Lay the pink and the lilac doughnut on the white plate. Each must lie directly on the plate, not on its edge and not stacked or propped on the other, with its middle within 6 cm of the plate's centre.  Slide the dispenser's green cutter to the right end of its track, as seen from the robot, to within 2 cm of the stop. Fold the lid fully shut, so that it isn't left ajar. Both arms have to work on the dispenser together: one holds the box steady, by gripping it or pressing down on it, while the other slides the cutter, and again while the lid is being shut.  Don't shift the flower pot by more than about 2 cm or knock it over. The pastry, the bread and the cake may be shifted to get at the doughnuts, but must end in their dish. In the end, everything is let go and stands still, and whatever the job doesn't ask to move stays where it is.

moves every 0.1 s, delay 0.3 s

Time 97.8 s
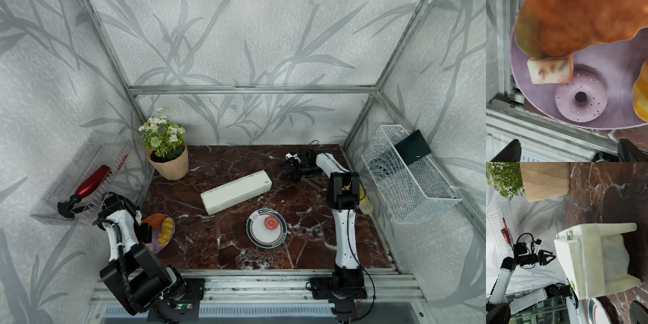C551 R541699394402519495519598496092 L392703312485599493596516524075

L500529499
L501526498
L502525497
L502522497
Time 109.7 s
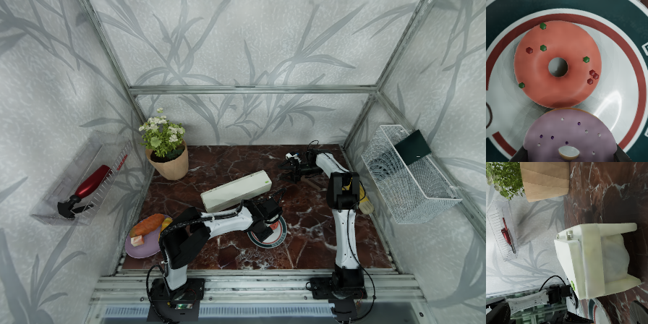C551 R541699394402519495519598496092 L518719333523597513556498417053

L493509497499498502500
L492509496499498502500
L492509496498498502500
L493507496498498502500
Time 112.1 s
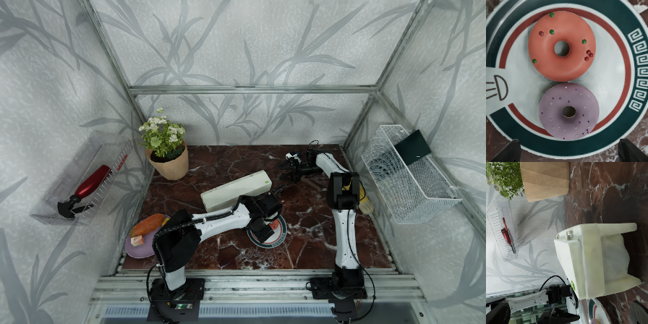C551 R541699394402519495519598496092 L516708331520597512557498418075

L496492496
L500490499
L502490500502500497500
L502490501502500497500
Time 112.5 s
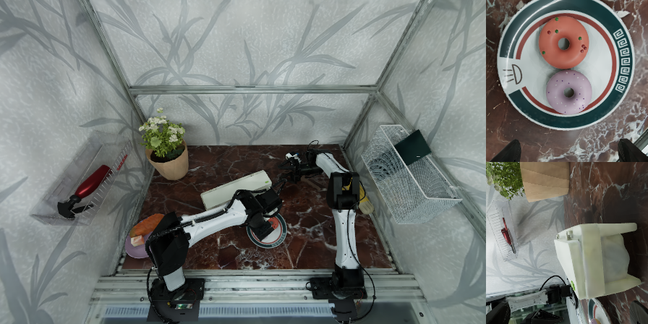C551 R541699394402519495519598496092 L514700330519598511558498418075

L503490501502500497500
L502493500
L502496501
L501498501
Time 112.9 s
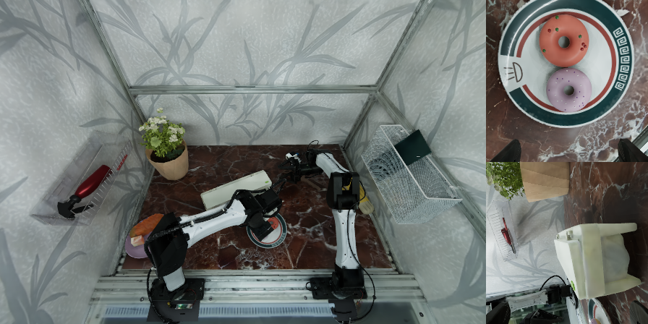C551 R541699394402519495519598496092 L513699330520597511558498418075

L501499501
hold
hold
hold
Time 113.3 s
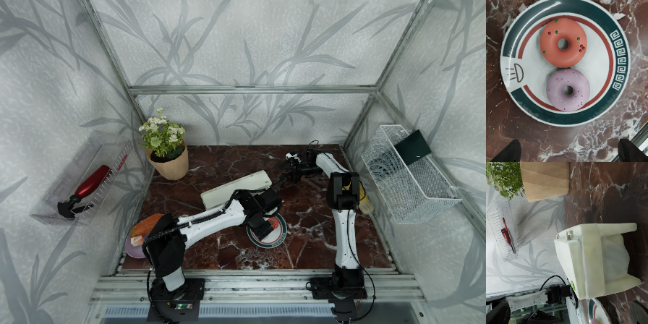C551 R541699394402519495519598496092 L514698330521597512558498418075

hold
hold
hold
hold
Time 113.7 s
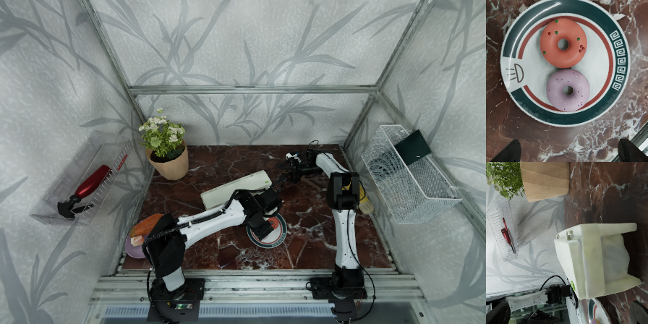C551 R541699394402519495519598496092 L514698330521597512558498418075

hold
hold
hold
hold
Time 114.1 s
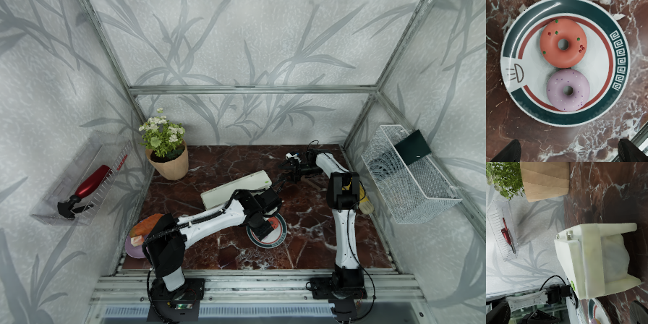C551 R541699394402519495519598496092 L514698330521597512558498418075

hold
hold
hold
hold
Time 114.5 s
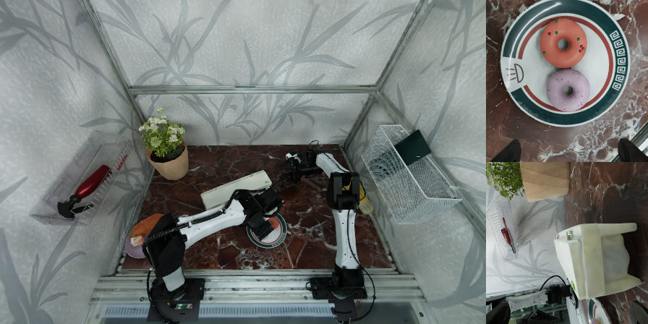C551 R541699394402519495519598496092 L514698330521597512558498418075

done
